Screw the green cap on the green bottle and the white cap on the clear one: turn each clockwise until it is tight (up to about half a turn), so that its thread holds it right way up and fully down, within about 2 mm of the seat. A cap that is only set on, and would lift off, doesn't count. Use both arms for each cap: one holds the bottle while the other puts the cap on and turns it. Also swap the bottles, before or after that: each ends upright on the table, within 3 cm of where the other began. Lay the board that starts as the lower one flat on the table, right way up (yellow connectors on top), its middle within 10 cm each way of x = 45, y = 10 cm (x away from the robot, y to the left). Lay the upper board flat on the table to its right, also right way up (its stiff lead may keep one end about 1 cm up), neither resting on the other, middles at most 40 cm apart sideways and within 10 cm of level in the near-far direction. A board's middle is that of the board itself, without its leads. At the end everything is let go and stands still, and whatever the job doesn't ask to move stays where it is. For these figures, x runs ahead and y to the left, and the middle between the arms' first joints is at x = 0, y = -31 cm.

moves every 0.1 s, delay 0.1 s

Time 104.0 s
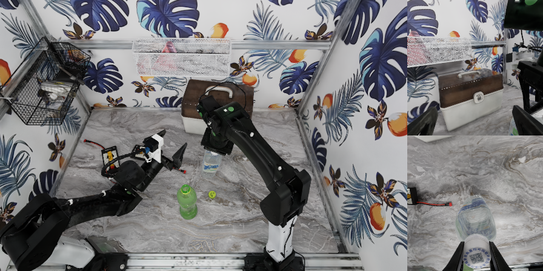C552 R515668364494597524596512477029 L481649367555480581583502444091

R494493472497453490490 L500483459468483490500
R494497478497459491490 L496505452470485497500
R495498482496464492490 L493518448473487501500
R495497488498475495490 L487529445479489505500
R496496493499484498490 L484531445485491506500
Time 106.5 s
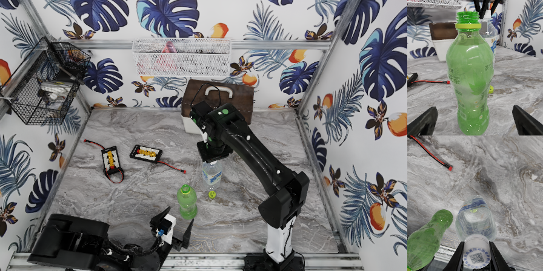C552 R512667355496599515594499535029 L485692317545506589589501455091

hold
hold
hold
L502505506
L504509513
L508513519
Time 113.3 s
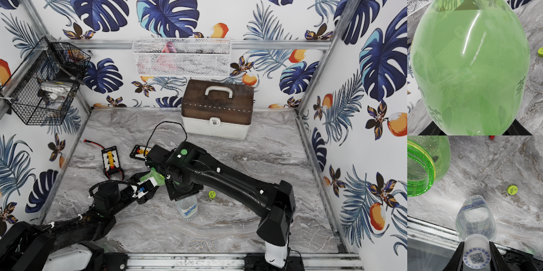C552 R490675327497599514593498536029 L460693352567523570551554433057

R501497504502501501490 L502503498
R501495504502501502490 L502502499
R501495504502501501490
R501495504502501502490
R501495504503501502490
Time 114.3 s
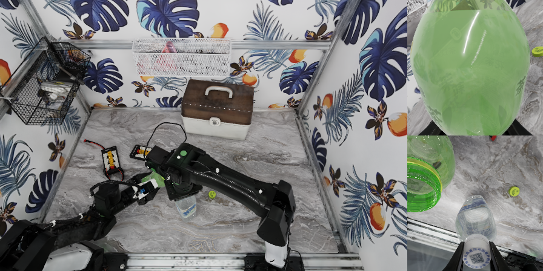C552 R489676327495599514593499536029 L461693351570524568549554431057

R502497500
hold
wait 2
R501503499
R501505499
R501504500500500499523
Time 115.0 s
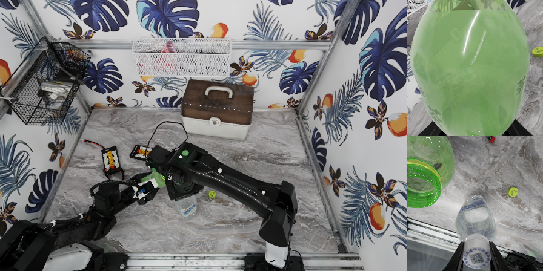C552 R489675327495599515593499536029 L461693351570523568549554432057

R499502501501500500523
R498500501501500501516
hold
hold
hold
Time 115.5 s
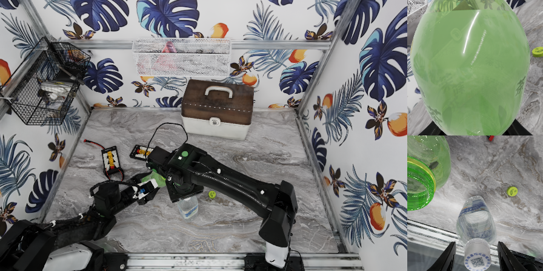C552 R490676328496599515594498535051 L461693351570523568549554431057

hold
hold
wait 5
R500496499
R500492499
R500486500
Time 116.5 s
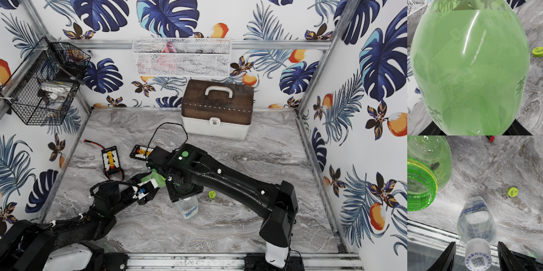C552 R490676328495599516594499535051 L461693351570523568549554431057

R500481501
R502481510499496501500
R505487518498492500500
R511499531497483498500
R514509540496476498500
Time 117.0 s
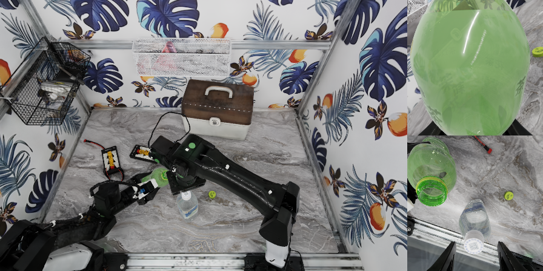C552 R491667332491598518593502537051 L461693351570523568549554431057

R520524541494468496500
R523533540494462495500
R525547530493458493500
R524557523492455493500
R518565512491455494500
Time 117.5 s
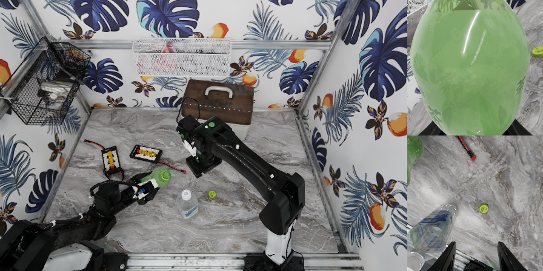C552 R505676349494599511578498562051 L461693351570523568549554431057

R513567505492455497500
R506569497494457498500
R501568493495459499500
R496557493498464500500
R494548495500469501500
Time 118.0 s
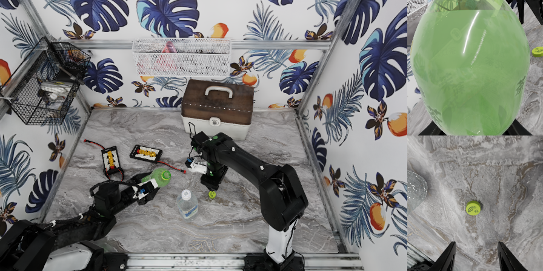C552 R515702347502600499542500591051 L461693351570523568549554431057

R492531499501478502500
R491518501500486502500
R491508503500491502500
R493507500499494501500
R495507497498495500500
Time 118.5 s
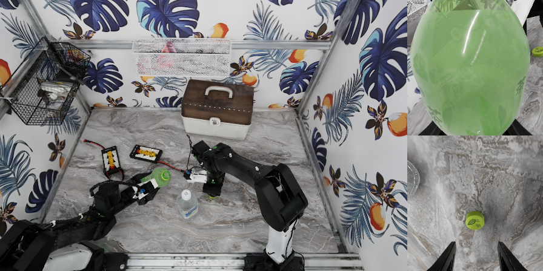C552 R515710347500600501523499597051 L461693351570523568549554431057

R496507496497496500500
R497507496496497499500
R498506496497499499500
R498503497
R498498498
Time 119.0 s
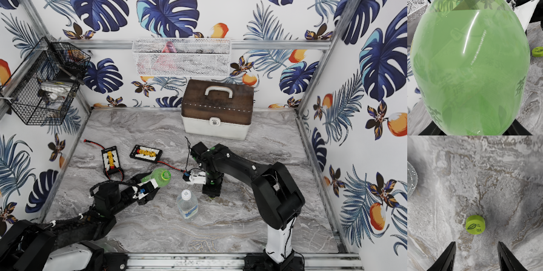C552 R514712347502600500520499598051 L461693351570523568549554431057

R499498499
R499498499
R499498499
R500498500
R500498500
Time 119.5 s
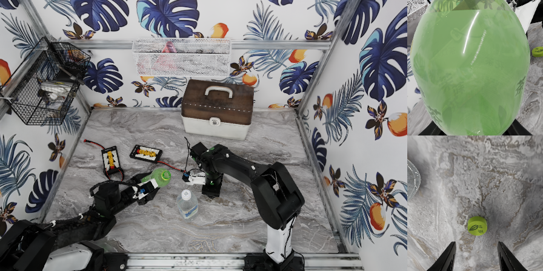C552 R514712347501600499519500598051 L461693351570523568549554431057

R500498501
R499498501
R499498501
hold
hold
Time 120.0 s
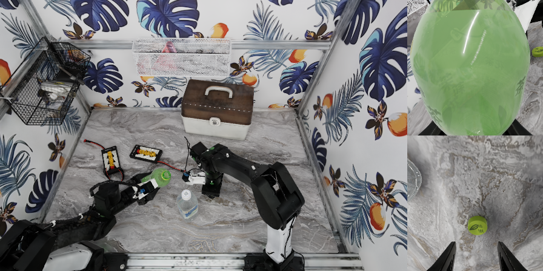C552 R514712347501600499520500598051 L461693351570523568549554431057

hold
R500504501
R500509501
R500514501
R501518501
R502520499
R502521499
R502520499
R502520499
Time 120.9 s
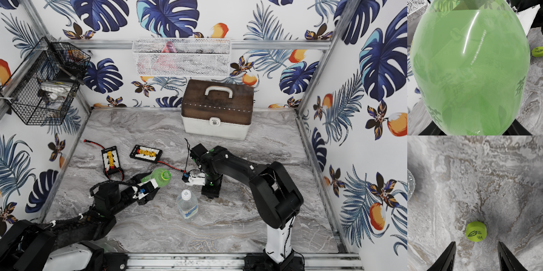C552 R513715347500600500520499598051 L461693351570523568549554431057

R503517499
R503516499
R503516499
R503515498
R504514498
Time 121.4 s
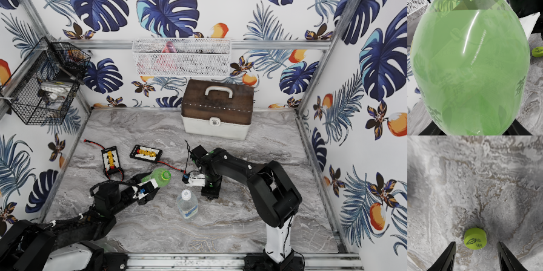C552 R513717347500600501520499598051 L461693351570523568549554431057

R504512498
R504511497
R504511497
R504511497
R504509498
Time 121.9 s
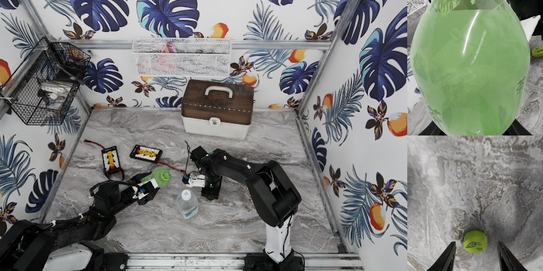C552 R513719347500600501520499598051 L461693351570523568549554431057

R502505499
hold
hold
hold
hold
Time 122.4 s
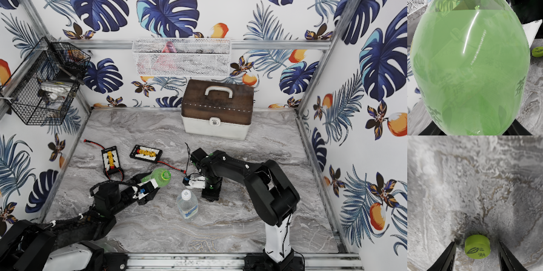C552 R514721347501600500520500598051 L461693351570523568549554431057

R501500500500500500495
R501500500499500500495
R501500500500499500494
R500499500500499500494
R500499499500499500494
R500500500500499500494
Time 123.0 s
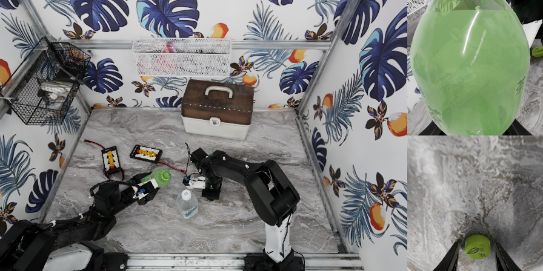C552 R514721347501600500520500598042 L461693351570523568549554431057

R500499500500499500494
R500499500500500500494
R500500500500500500494
R500500500500500500494
R500499500500500500494
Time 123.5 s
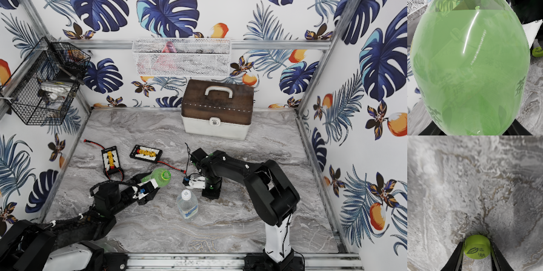C552 R514721347501600500519500598031 L461693351570523568549554431057

R500499500500500500494
R500500500500500500495
R500500500500500500495
R500495500500500500507
R500491500
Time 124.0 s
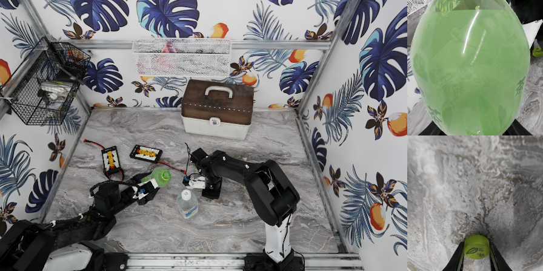C552 R514721347501600500519500598029 L461693351570523568549554431057

R500485500
R500479500
R498475502
R498474503
R498478503
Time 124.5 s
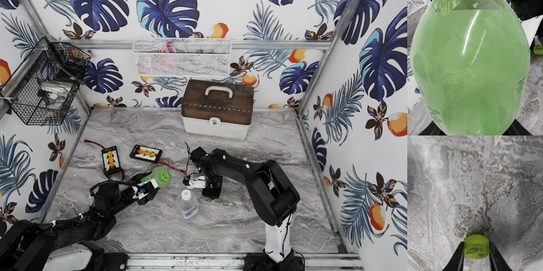C552 R514718346503600498519502598029 L461693351570524568549554431057

R498482503
R498486503
R498487503502500502500
R497487504503500503500
R496488504503500503500
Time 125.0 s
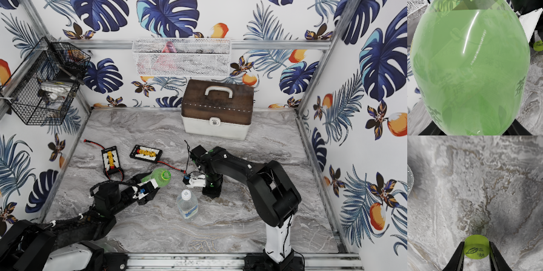C552 R514716346503600497519502598029 L461693351570524568549554431057

R497492503
R498497501
R500501500
R501502499
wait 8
R498491506502494500500
R496479513505489501500
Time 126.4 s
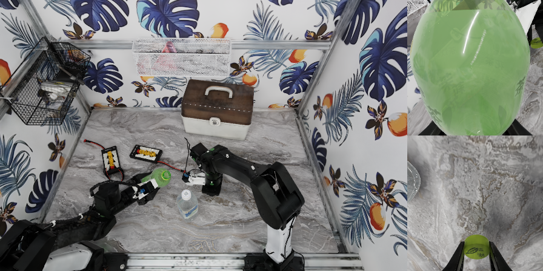C552 R514713347500600500519500598029 L461693351570524568549554431057

R492462523509481503500
R489449531512475504500
R488440532514470505500
R488437529514466504500
R485438520514463504500
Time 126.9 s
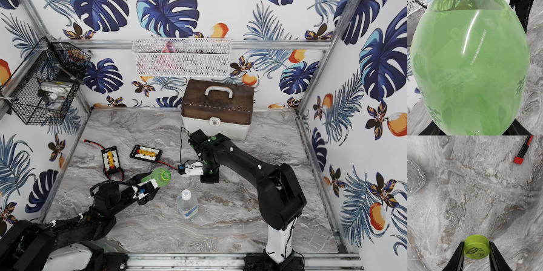C552 R508698356492599511494489599029 L461693351570524568549554431057

R480439513515462504500
R474443500515461504500
R469444491516461505500
R462448478518460505500
R458452470519461506500
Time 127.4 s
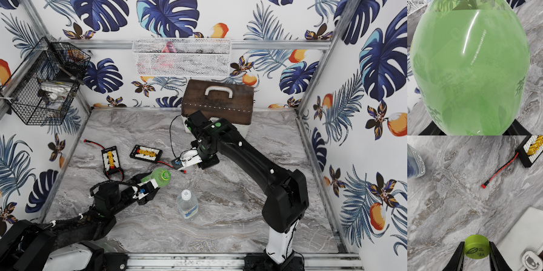C552 R499677360477595523453468583029 L461693351570524568549554431057

R457458463520462506500
R457464461521463506500
R461475465519468505500
R465485470517472503500
R472493483513481502500
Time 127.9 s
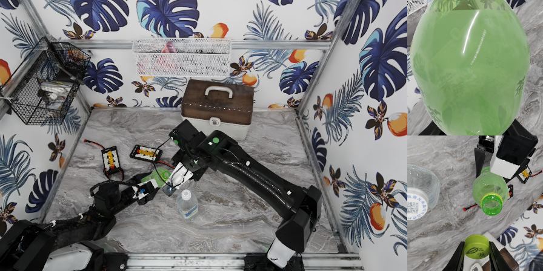C552 R484663343459587527425451544029 L461693351570524568549554431057

R478498493511487502500
R486498501508494502500
R491496504506497502500
R493493505505499503500
R494493504504500502500
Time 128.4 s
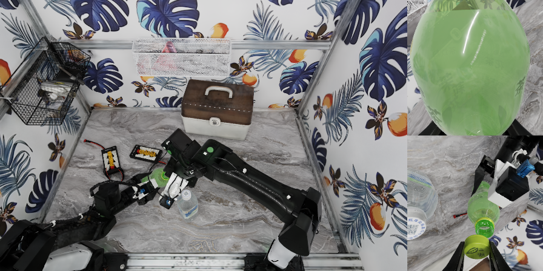C552 R479664339454585527419448528030 L461693351570524568549554431057

R495494504504501502500
R495494504504501502500
R496495503503501502500
R497496503
R499497502
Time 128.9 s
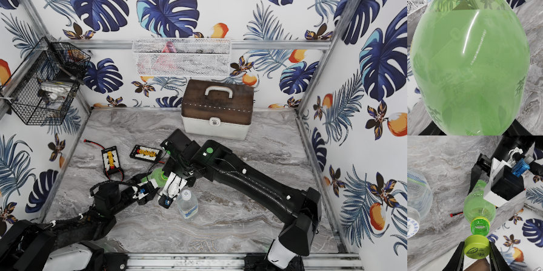C552 R478663340453584529420446526030 L461693351570524568549554431057

R500498501
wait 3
R498501499
R496503500
R494506500
R493509502
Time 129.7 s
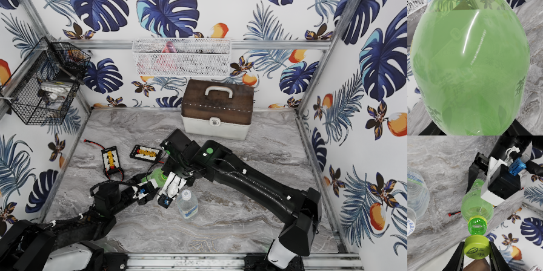C552 R477662340452583530420445525030 L461693351570524568549554431057

R493512503
R493515503
R494517502
R494519503498501498500
R494521504498501497500
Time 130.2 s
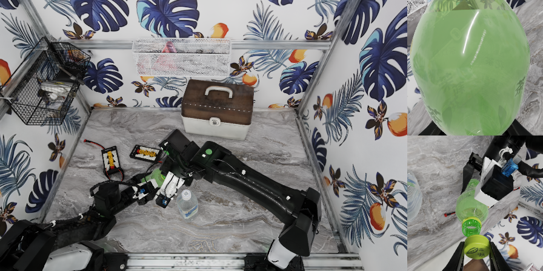C552 R475662340450581531422443524030 L461693351570524568549554431057

R494523504497501497500
R494522504497501497500
R495520503497501497500
R496518502497501497500
R497517501497501497500
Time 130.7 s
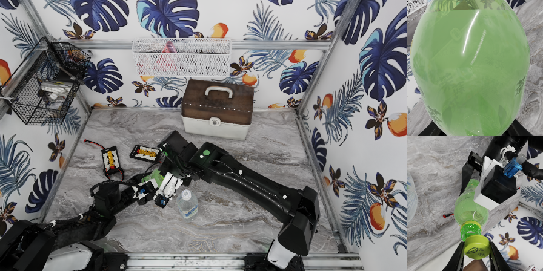C552 R474663341450581532422442524030 L461693351570524568549554431057

R498517501497501497500
R498518501497500496500
R499515501497500497500
R499510500
R500506500 L502496500
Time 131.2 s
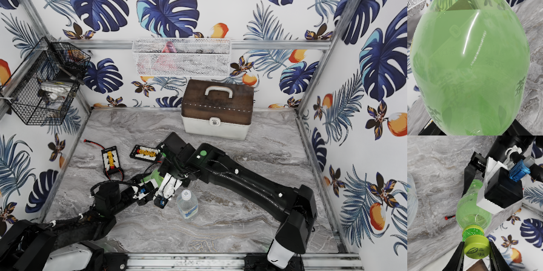C552 R474667341452582530421444525030 L460695351568525568549553431057

R499503500 L502495500
R499501500 L502495500
L502495500
R499498499 L501497500
R500498499 L501497500
